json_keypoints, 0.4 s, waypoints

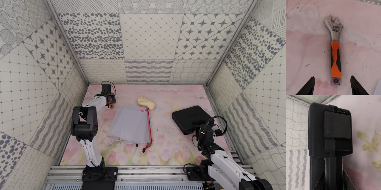R 266 -335 76, 81 -26 -53, -58 -16 -80, 26. L 490 323 79, 56 16 -81, 27 -96 0, 60. Camera -117 60 881, 64 -1 -77, 0 -100 0
{"right": {"points": [169.0, -303.2, 139.1, 279.2, -330.8, 94.1, 252.7, -338.3, 57.3]}, "left": {"points": [422.4, 304.4, 176.8, 500.4, 284.7, 79.1, 478.9, 362.0, 79.3]}}

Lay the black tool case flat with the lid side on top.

{"right": {"points": [157.9, -306.8, 109.2, 261.6, -336.7, 52.2, 232.1, -345.8, 20.5]}, "left": {"points": [441.1, 304.5, 178.2, 508.8, 283.6, 73.4, 485.5, 360.4, 73.7]}}
